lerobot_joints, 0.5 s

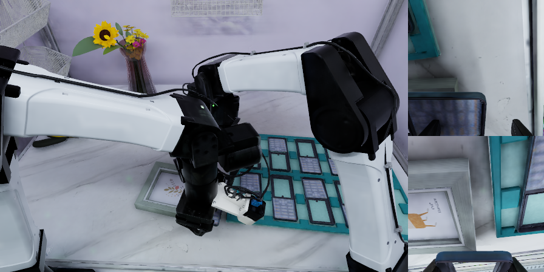R joints 43 119 94 -78 -15 55, 226 -38 76, -33 6 -94, -24 -97 3, 54. L joints -68 105 77 -62 0 36, 126 -7 76, 0 -2 -100, -97 24 0, 60. Camera -148 -32 558, 73 5 -68, 5 -100 -2
{"right_j1.pos": 42.7, "right_j2.pos": 118.5, "right_j3.pos": 94.4, "right_j4.pos": -77.7, "right_j5.pos": -14.9, "right_j6.pos": 54.9, "right_grip.pos": 56, "left_j1.pos": -67.6, "left_j2.pos": 104.9, "left_j3.pos": 77.2, "left_j4.pos": -61.6, "left_j5.pos": -0.2, "left_j6.pos": 35.8, "left_grip.pos": 64}

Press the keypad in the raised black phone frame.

{"right_j1.pos": 42.6, "right_j2.pos": 118.0, "right_j3.pos": 94.4, "right_j4.pos": -77.8, "right_j5.pos": -16.2, "right_j6.pos": 55.0, "right_grip.pos": 42, "left_j1.pos": -68.1, "left_j2.pos": 103.9, "left_j3.pos": 80.4, "left_j4.pos": -66.2, "left_j5.pos": 0.5, "left_j6.pos": 35.6, "left_grip.pos": 63}
